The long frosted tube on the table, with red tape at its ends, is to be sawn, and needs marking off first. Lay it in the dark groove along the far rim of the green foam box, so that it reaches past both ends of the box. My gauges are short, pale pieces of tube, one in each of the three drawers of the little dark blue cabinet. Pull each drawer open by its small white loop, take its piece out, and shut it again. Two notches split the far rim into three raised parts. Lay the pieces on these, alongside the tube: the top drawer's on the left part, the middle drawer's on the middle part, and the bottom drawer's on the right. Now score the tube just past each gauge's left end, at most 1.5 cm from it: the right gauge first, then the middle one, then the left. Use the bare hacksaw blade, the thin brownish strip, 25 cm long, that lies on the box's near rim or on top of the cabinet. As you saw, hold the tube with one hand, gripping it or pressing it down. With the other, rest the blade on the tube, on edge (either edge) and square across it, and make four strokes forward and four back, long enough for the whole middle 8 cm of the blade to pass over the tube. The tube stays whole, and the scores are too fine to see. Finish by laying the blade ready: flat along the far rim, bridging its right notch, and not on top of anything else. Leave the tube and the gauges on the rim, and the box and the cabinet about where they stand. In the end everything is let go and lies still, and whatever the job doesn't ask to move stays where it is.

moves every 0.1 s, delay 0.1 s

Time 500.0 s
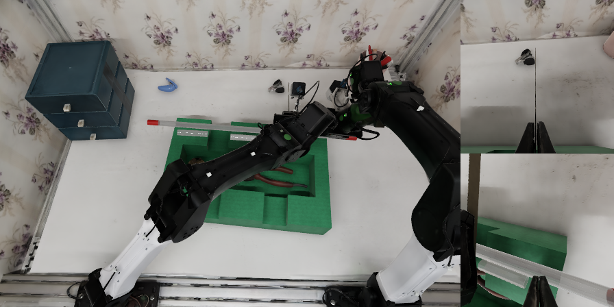C563 R555666347468592524595532503000 L536664364508554584599502489001

R500507501 L501505455497500499500
R500507500 L498506446496500500500
R501507500 L498507443496501500500
R501507501 L495508445496501500500
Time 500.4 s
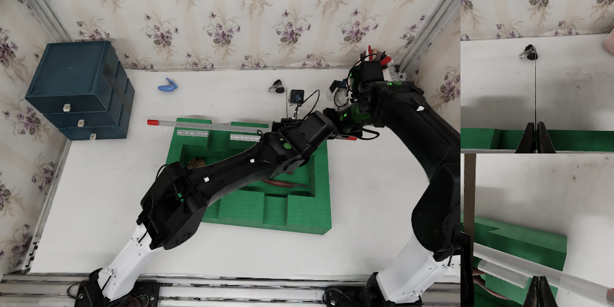C563 R555666347468592524595532503000 L534663353507553585600502490001

R501507500 L492511447494501502500
R501507500 L490514448493501503500
R501507500 L489516448492502504500
R500507500 L490516459492502505500
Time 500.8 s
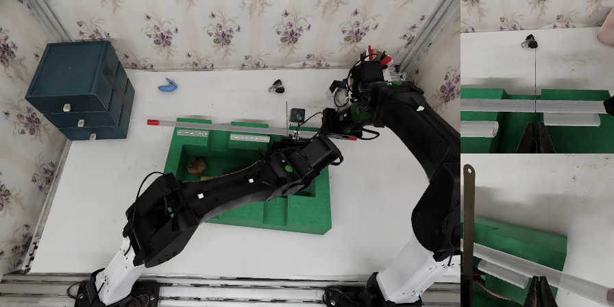C563 R555666347468592524595532503000 L532663341507553585600502491001

R501507500 L497505477496502501500
R501507500 L503494493500502497500
R501507500 L502483497499502498500
R501507500 L500472498498502499500
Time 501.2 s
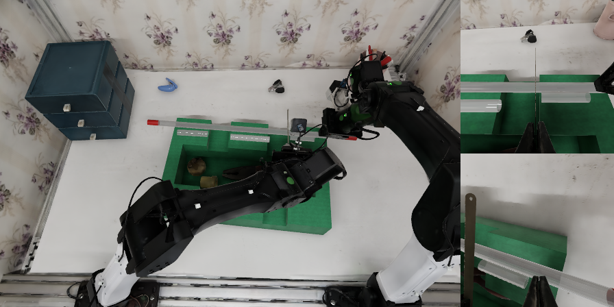C563 R555666347468592524595532503000 L532663336507553585599502490001

R501507500 L500473498
R501507500 L499479498
R501507500 L497489496
R501507500 L497492495497502500500
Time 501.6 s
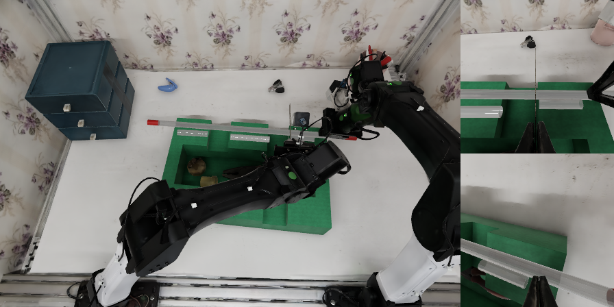C563 R555666347468592525595532503000 L533658337507553585599502490001

R501507500 L499491495
R501507500 L500490495
R501507500 L500488496
R501507500 L501488498
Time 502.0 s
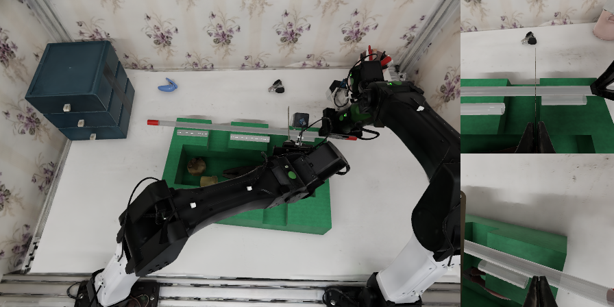C563 R555666347468592525595532503000 L532658336507555583599504489001

R501507500 L501491499
R501507500 L501498499
R501507500 L500503500
R501507500 L500504500
